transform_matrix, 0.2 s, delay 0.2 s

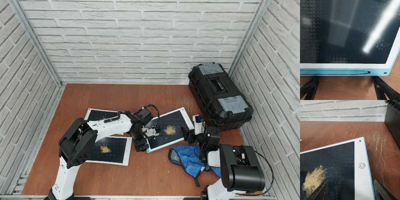R 358 -265 74, 86 35 -37, 33 -94 -12, 71. L 299 -13 14, 5 -17 -98, -96 -29 0, 89. Camera -122 -52 885, 63 0 -77, 0 -100 1
right matrix: 0.391 0.331 0.859 0.358 0.016 -0.935 0.353 -0.265 0.920 -0.124 -0.371 0.074; gripper: 0.071
left matrix: 0.290 -0.956 0.054 0.299 -0.940 -0.295 -0.169 -0.013 0.178 -0.002 -0.984 0.014; gripper: 0.089

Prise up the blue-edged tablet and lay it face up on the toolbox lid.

right matrix: 0.184 0.470 0.863 0.343 -0.191 -0.844 0.501 -0.234 0.964 -0.257 -0.066 0.135; gripper: 0.070
left matrix: 0.289 -0.956 0.054 0.299 -0.941 -0.294 -0.169 -0.013 0.177 -0.002 -0.984 0.014; gripper: 0.090
